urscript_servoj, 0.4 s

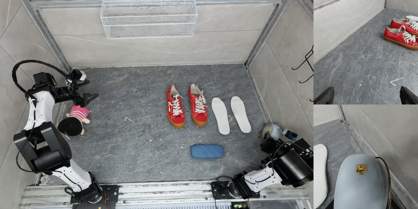R joints -67 91 8 54 -43 -10, 219 -527 53, 88 -32 -36, -40 -90 -17, 53. L joints 24 100 82 -48 62 66, 411 322 227, 53 -73 -42, -82 -57 -4, 89. Camera -102 36 900, 53 -1 -85, -3 -100 -1
servoj([-1.1650, 1.5873, 0.1343, 0.9478, -0.7421, -0.1766]) # right
rq_move(110) # right
servoj([0.4127, 1.7451, 1.4231, -0.8308, 1.0886, 1.1479]) # left
rq_move(14) # left

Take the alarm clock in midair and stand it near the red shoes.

servoj([-1.1409, 1.1204, 0.0630, 0.4139, -0.7500, -0.1911]) # right
rq_move(127) # right
servoj([0.3030, 1.7116, 1.3961, -0.8436, 1.0846, 1.1464]) # left
rq_move(13) # left
